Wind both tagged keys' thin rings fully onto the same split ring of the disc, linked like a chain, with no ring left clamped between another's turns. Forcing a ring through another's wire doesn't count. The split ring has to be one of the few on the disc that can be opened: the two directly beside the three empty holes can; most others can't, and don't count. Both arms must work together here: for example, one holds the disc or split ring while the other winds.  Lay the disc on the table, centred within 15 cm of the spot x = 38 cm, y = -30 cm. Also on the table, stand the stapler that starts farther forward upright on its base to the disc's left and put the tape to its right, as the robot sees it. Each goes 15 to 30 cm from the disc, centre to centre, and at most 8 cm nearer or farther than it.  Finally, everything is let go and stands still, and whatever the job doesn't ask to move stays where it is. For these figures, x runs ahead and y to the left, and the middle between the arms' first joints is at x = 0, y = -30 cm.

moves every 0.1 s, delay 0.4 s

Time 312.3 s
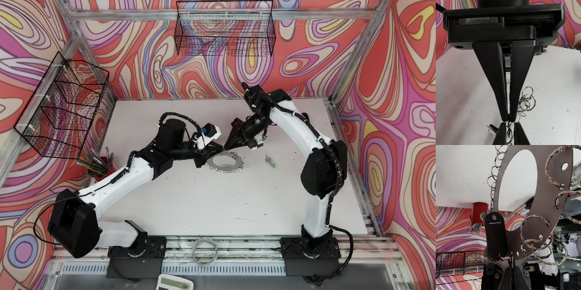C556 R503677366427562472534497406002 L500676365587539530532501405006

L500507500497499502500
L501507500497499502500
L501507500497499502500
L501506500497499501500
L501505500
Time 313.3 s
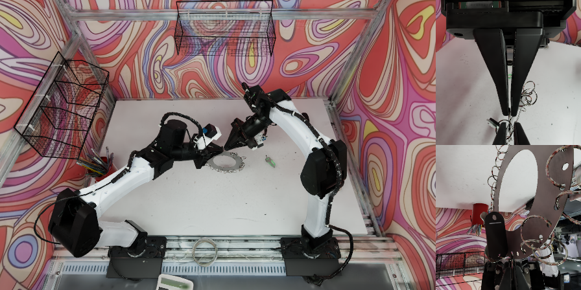C556 R503678366428563472534497406002 L500678365585542530534499406006

L500500500
L499501500
L499501500501501500494
L499501500501501500494
hold
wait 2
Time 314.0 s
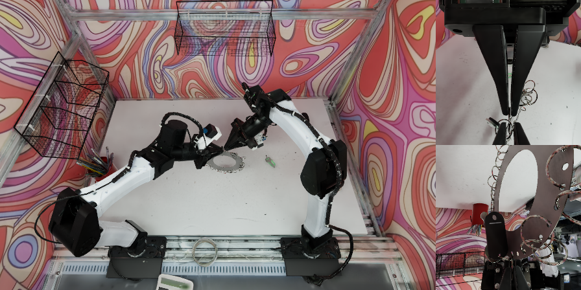C556 R503678366428563471534497406002 L500679365585543530534498406004

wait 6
L501501498
L501501498
hold
L500501499499500500514
L500500499499500500507
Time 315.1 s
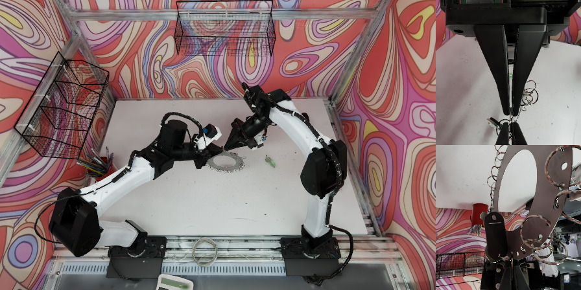C556 R503678366428563472534497406002 L500679365585543530534499406002

hold
hold
hold
hold
hold
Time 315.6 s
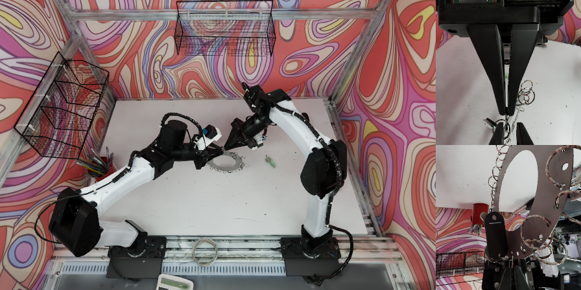C556 R503678367427563472534497406002 L500679365586542529532499405009

R501500499497500505499 L499500502497498505500
R501500499496500510499 L499499502496499510500
R500500499494500515499 L499498503495499515500
R501497500495500517499 L498496503496499517500
R500494500496499519499 L496497502496499518500
R499491499497499519499 L494500501496499519500
R499490498498499515499 L493503501497498515500
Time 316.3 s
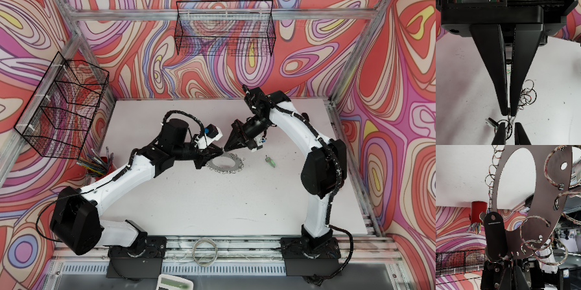C556 R503679366425558469534494406002 L500680365584548527532496405008

R499491497500499510499 L493504501499498510500
R499491497501499506499 L493504501500498507500
R500492496500499504499 L496500503502498504500
R500492496500499503499 L498497505503498503500
R501493496 L499495506504499502500
